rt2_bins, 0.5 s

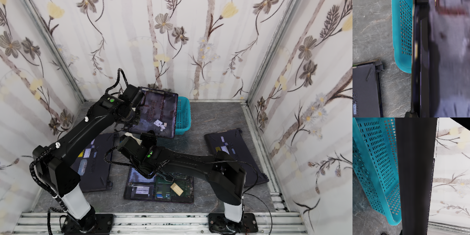R 316 45 233, 94 -7 -35, 33 -17 93, 10. L 385 144 255, 52 10 -85, -7 -99 -15, 2. Camera -131 -60 885, 64 -1 -77, 0 -100 1

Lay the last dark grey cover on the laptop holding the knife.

0 127 128 130 129 127 128 255 129 131 129 129 126 130 197
